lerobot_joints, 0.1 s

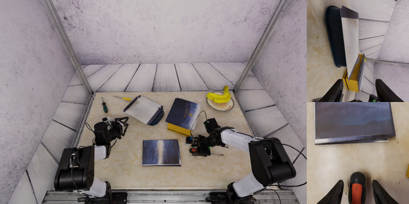R joints 13 90 44 -35 -30 -70, 247 -161 29, 3 51 -86, 100 -7 -1, 47. L joints 4 87 24 46 36 -80, 377 231 132, 81 -54 -23, 19 -13 97, 49. Camera -130 58 880, 66 1 -75, 0 -100 -2
{"right_j1.pos": 13.3, "right_j2.pos": 90.5, "right_j3.pos": 44.5, "right_j4.pos": -35.1, "right_j5.pos": -29.8, "right_j6.pos": -70.2, "right_grip.pos": 54, "left_j1.pos": 4.4, "left_j2.pos": 86.9, "left_j3.pos": 24.1, "left_j4.pos": 45.6, "left_j5.pos": 36.2, "left_j6.pos": -80.2, "left_grip.pos": 57}

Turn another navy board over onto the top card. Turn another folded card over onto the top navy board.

{"right_j1.pos": 12.9, "right_j2.pos": 89.9, "right_j3.pos": 44.9, "right_j4.pos": -38.4, "right_j5.pos": -30.3, "right_j6.pos": -71.3, "right_grip.pos": 65, "left_j1.pos": 4.4, "left_j2.pos": 86.9, "left_j3.pos": 24.1, "left_j4.pos": 45.5, "left_j5.pos": 36.2, "left_j6.pos": -80.2, "left_grip.pos": 58}
